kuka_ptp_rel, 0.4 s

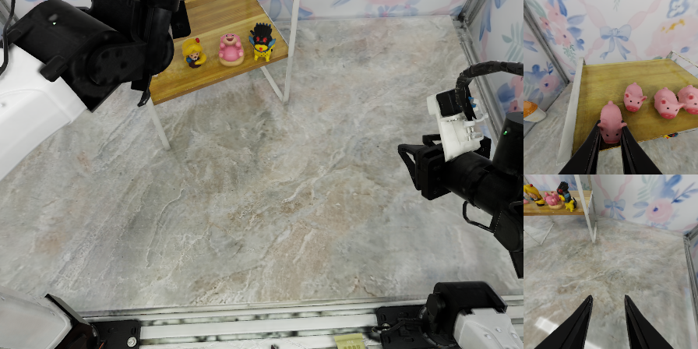R joints -1 38 37 -35 -17 -12, 250 -262 192, 78 27 -57, 33 -94 0, 41. L joints -38 91 96 -37 -46 -24, 413 136 353, 90 19 -38, 20 -98 0, 28. Camera -41 -4 701, 45 -2 -89, -5 -100 0

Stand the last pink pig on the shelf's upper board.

R: GRIP(41.4)
L: PTP_REL {A1 0.02, A2 -0.11, A3 -0.07, A4 -0.05, A5 0.04, A6 0.01}
L: GRIP(24.4)
